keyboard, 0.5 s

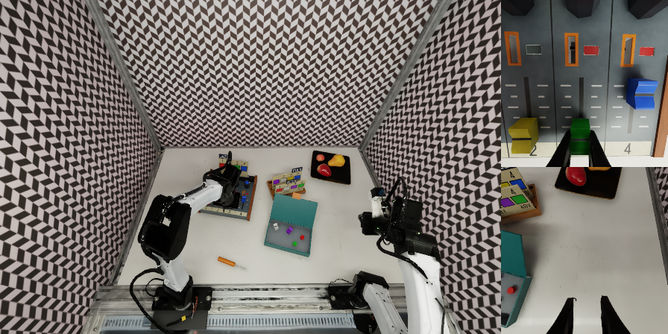R 402 692 341, 0 76 65, 100 0 1, 24. L -89 818 466, 6 96 26, 98 -2 -17, 16. Camera 879, 0 77 64, 100 0 0

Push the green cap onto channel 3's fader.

L> f1 w6 i2 l1 x16
